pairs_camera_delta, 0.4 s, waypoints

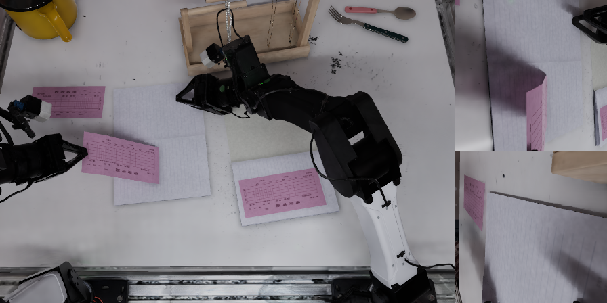R -89 -118 917, -84 8 54, 54 14 83, 49. L -285 3 770, 55 -14 83, 79 -25 -56, 1. Camera 852, -1 -35 -94

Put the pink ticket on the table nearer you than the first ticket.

R: position x=+10 y=+19 z=+21 rotation rx=-3.7 ry=+4.1 rz=-0.2 grip=+1 | L: position x=-80 y=-60 z=-14 rotation rx=-0.3 ry=-21.9 rz=+10.3 grip=-1
